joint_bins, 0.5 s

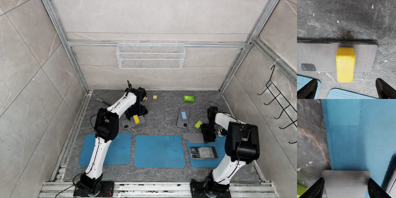R joints -8 102 60 -48 -1 81, 298 -350 17, 0 1 -100, -100 0 0, 69. L joints -26 135 121 -76 1 -49, 415 104 62, -1 -1 -100, 40 -92 0, 92. Camera -133 31 891, 66 -1 -75, 1 -100 1

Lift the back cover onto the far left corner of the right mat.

128 129 129 126 128 128 155 128 128 127 129 128 128 255
